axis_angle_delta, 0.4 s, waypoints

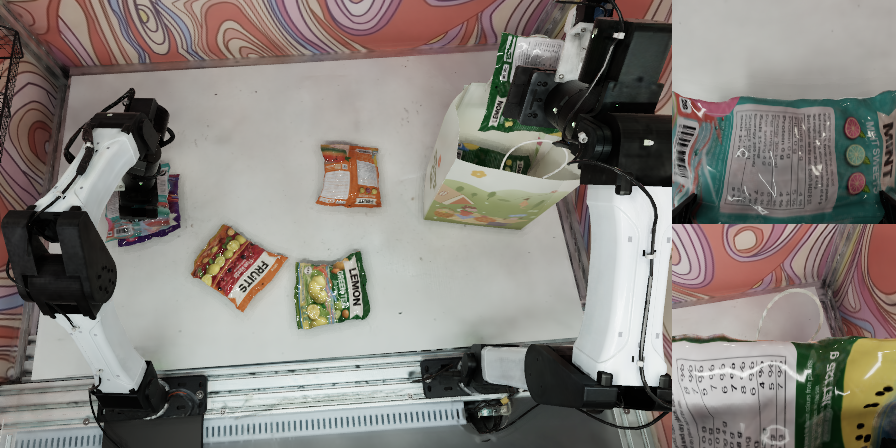R 380 -357 377, 73 -15 -67, -19 -98 0, 80. L 385 346 66, -7 46 -89, 99 14 -1, 93. Camera 31 -43 890, 31 -2 -95, -7 -100 0

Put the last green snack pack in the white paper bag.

right position: -0.3 0.0 -8.9; rotation: 0.23 0.97 -0.03 11.2; gripper: 7.9
left position: 0.3 -2.4 7.5; rotation: 0.11 -0.11 -0.99 4.5; gripper: 9.4
